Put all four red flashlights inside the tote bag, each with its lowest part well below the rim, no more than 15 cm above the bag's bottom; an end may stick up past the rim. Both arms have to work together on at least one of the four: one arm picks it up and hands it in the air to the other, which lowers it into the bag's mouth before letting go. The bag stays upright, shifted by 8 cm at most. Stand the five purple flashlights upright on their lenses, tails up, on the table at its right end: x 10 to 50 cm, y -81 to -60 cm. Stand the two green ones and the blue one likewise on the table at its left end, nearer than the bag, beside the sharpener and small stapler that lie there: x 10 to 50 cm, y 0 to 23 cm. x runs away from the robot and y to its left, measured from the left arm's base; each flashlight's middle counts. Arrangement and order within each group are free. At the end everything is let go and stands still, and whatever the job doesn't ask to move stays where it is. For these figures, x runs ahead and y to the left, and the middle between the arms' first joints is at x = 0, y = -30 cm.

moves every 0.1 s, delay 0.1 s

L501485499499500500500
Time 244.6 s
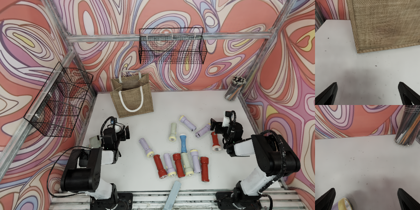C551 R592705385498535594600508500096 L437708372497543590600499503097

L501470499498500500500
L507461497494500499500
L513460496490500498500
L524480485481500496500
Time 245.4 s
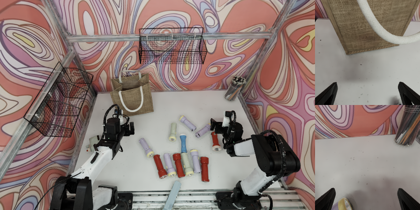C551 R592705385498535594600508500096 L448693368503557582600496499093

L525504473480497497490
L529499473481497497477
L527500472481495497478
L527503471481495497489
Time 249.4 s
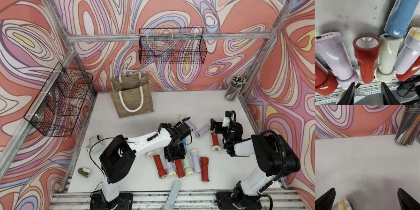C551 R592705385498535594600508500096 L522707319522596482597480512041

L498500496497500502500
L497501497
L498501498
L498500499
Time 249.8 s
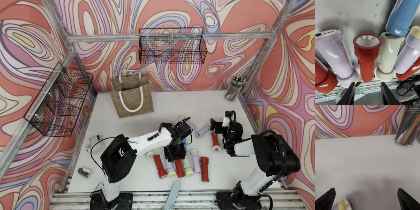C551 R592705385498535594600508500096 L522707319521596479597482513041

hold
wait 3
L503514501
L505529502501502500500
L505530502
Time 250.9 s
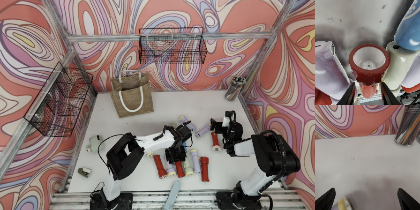C551 R592705385498535594600508500096 L524717319520596478598483512041

L501514501
L500509500
L498508499
L497508498
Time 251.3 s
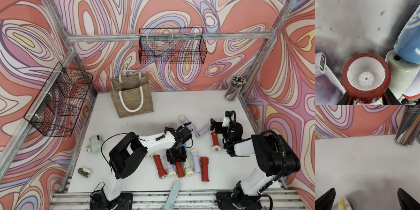C551 R592705385498535594600508500096 L525720320521596479598482512041

L497508497
L497508497
L497506498500501501460
L498504499500500500460
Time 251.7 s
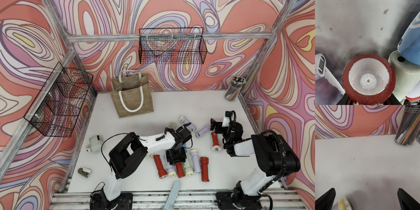C551 R592705385498535594600508500096 L525721319521595479598481512038

L498501500501500500466
L497501500501500501467
L497501500501500501467
R500493500 L497486501
R500487500 L497472501
R500482500 L498457503502500499490
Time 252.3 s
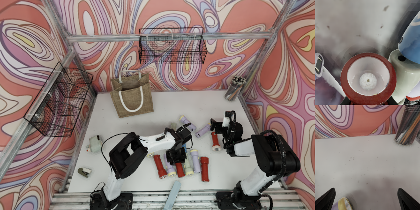C551 R592705384498536593600508500096 L525721319520595478598482512035

R500478502 L501444506503500497490
R500479503501499500500 L503436508504500495490
R499482503499498499500 L502434510505500495490
R498483502 L500436509505500496490
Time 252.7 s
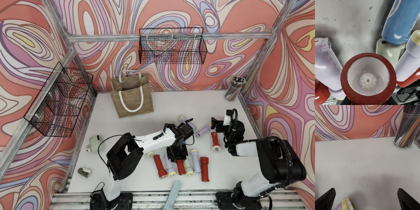C551 R592700384498535593600508500096 L526710320521595479598481511035

R498482502499497499500 L497439510505500497490
R498486501 L495453507504499498490
R496487501498496499500 L492452510506499497490
R495487502498496498500 L490450513507499496490
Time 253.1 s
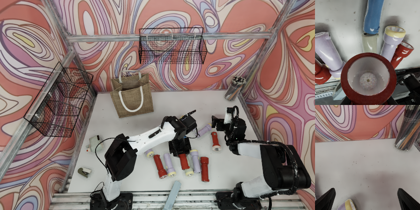C551 R591697384496537593600508501096 L528697323524595482597478509035

R493483503498495498500 L491441518509499494490
R494485502499495498500 L493448516509499494490
R492488501498494498500 L489449517510499494490
R490491501497493498500 L486451519512499495490
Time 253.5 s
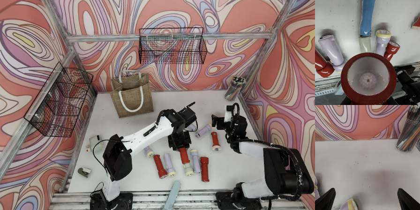C551 R590694385494539592600506504096 L528686327527595487596474508035

R488491501497493497500 L484447525514499494490
R491490502499494498500 L487453521512499494490
R489490501499494498500 L485454523514499494490
R486491501499493498500 L482455526516499495490
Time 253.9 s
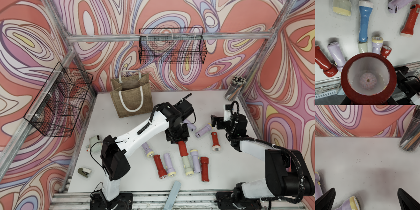C551 R589694385491544590600505507096 L525677333530595496595470506035

R483490502498492498500 L480452533519499495490
R486489503500493498500 L483457527516499495490
R486490502500493498500 L483457529518498495490
R486492501499492498500 L481458531519498496490
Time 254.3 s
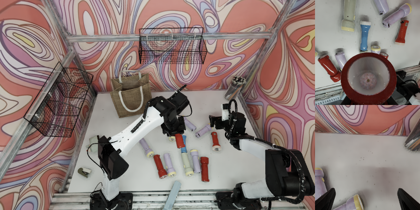C551 R586694385488547588599504512096 L521670341531595506595469504035

R483492502498491498500 L478456537521498495490
R486491503499493498500 L482459531518498495490
R485493502499493498500 L482458533520498495490
R484496501498492498500 L483456535522498496490
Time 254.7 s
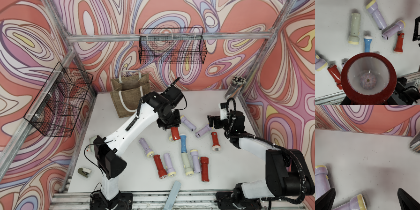C551 R583694385484549586599502517096 L516666349531594517595469501035

R482497501497492498500 L480453542524497496490
R485496502498493498500 L483456535521497495490
R485498502498493498492 L482455536521497496490
R485502501497493498492 L481456537522497497490
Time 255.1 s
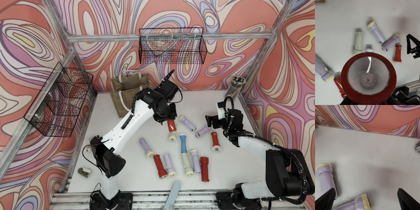C551 R579693385481551584598501522094 L512661358530591529595469499035

R483503501496492498495 L478453542524496498490
R485501502497493498500 L482459535520496498490
R485501502497493498494 L481460536520496499490
R484501501497492498494 L480460538521496499490
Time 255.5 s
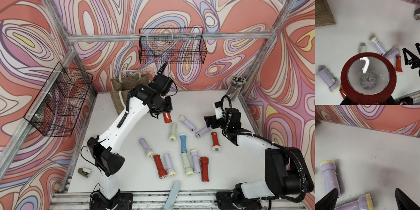C551 R576694385478554581596500526087 L507655367528587541595470497035

R482503501496491498500 L476461545522495501490
R485502501497493499500 L480467537519495500490
R485502501496493499495 L480465538519495501490
R484503501496492498495 L479465539519495502490
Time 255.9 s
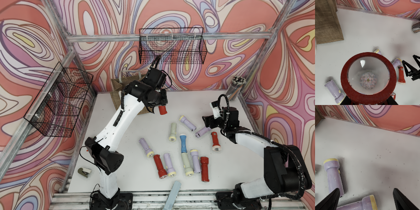C551 R573695385475557578595499531081 L501650376525581553596473497035

R481502501496491498500 L474461545521494502490
R484502500497493498500 L478466537518494501490
R484503499496493498494 L476466535518494502490
R484503500496493498494 L476464536519494503490
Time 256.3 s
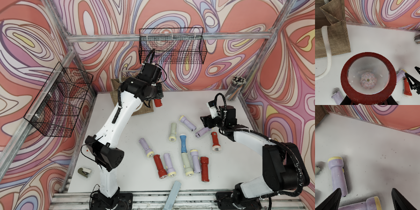C551 R570696385472560575593499536077 L495646385520576562597477498035

R482503501496492498500 L471461542521493504490
R485502501497493499500 L475464535519493502490
R485503500496493499494 L473464535519493503490
R484503500496492499494 L472463535519493504490
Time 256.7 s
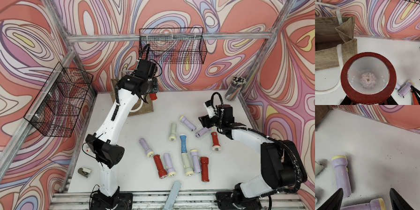C551 R566697386469563571591498541071 L488643393513571570598482500035

R481503500495491498500 L467460540520492505490
R484503499496493499500 L472464533518493503490
R484504499496493499494 L469464531518492504490
R484505498496492498494 L468463531518492504490
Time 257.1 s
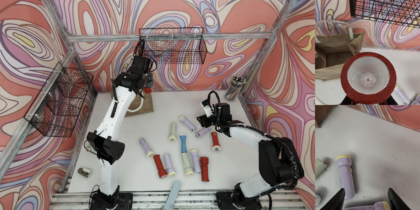C551 R563698386467566568589498545066 L481640402506564576599487503035

R481506499495491498500 L463461536520491505490
R484503499496493499500 L469464530518492504490
R484504499496493499494 L468466529518491505490
R484505499496492499494 L467463530519491505490
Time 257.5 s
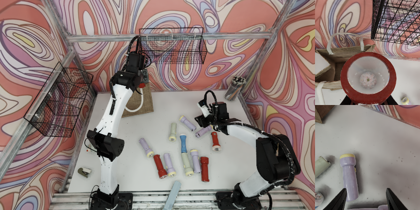C551 R559700386465569564587498550060 L473637410497558581599493508035

R481507499495491498500 L461461535521490506490
R484505498496493499500 L466464528518491504490
R484506497496493499500 L465466528518490505490
R484507498496492499500 L466467529519491505490
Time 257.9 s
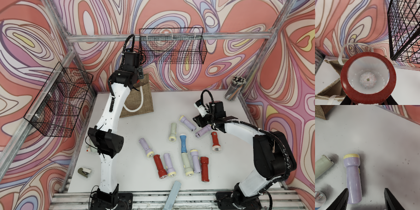C551 R556702386463571560584498554056 L464637418488551585599499515035

R484508499496492499500 L465467529520491505490
R484509499496492499500 L465473529519491504490
R486509497496493499500 L469480526517491504490
R487508498496493499500 L476485524515493503490
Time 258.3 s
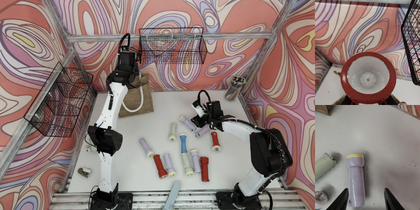C551 R553704386462574556582499558056 L456635425480542588598502521035

R489506498497494499500 L483485520514494502490
R490505499497495500500 L485485516513495501490
R491505498498495500500 L487483513513495500490
R491505498498496500500 L487483511512496500490
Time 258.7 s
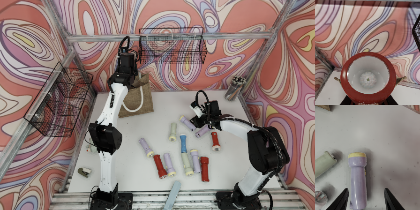C551 R552706386461575553580499560056 L453639430476538589597504524035

R491505498498496500500 L487481509512496500490
R491504498498496500500 L487481509512496500490
R492505499498496501500 L488481507512496500490
R493504500498496501500 L489480507512496499490
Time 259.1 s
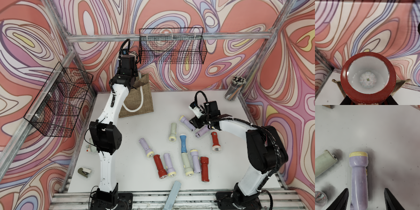C551 R551708386461576552579499561056 L453642433475537590597505525035

R493503500499496501500 L489477505511497499490
R493501500499497501500 L489472503512497499490
R494500500499497501500 L489471502511497499490
R494500500499497501500 L489472501510497499490
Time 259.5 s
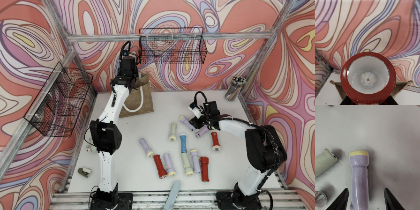C551 R551709386461577551579499562056 L453644434475536590597505525035

R494499500500497501500 L489470500510497499490
R495500499 L489469500510497499490
R496501498 L490471500510497499490
R497501499 L493474499508498499490
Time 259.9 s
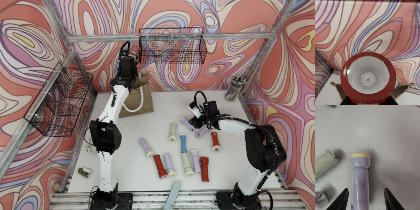C551 R550708386459576550578500563056 L451643435474533591596504526035

R498501499 L497478498506499499490
L500482497504500499490
L501484496504500499490
L501487496
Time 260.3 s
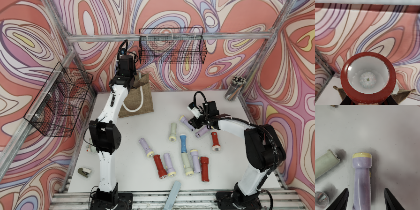C551 R549709386458576550577500564056 L450640435472530591596503528035

L501492497
hold
L502506501
L502509502
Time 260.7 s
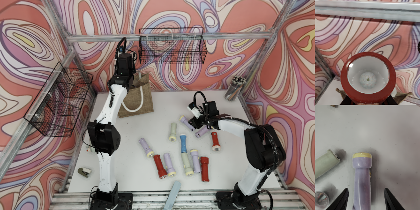C551 R549709386458576550577500564056 L449635434472526593596501528035

L502509502
L502508501
L502508501
L502508502
L501508502
L501508501
L501508501
L501508501
L500505501
L500503501
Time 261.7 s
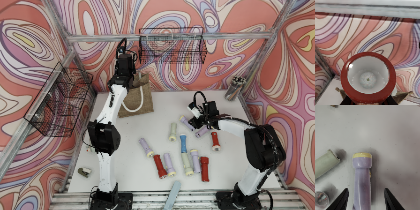C551 R549709386458576550577500564056 L449636434472527592596501528035

L501503501
R498502497 L499518503496500499490
R495505494499498500500 L496533504493500498490
R494507493 L496540505492500498490
R496518494 L494545506491501498490
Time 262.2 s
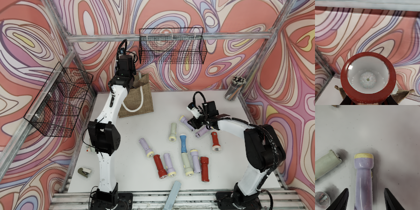C551 R548709385458576549576500565056 L450641434473530591596502528035

R498530496 L491543506492500497490
R500539498 L490540507493500497490
R500542500 L491537508494500497490
R499530501 L495529507496500497490
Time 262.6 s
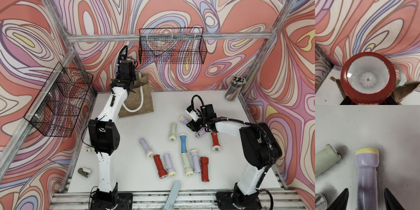C551 R547717384458578547576501566056 L448652434473539588596503528035

R499517503503500501500 L496523507497500497490
R499506504504500501500 L497514506
R499503503503500501500 L497509505
R500505500 L496507505
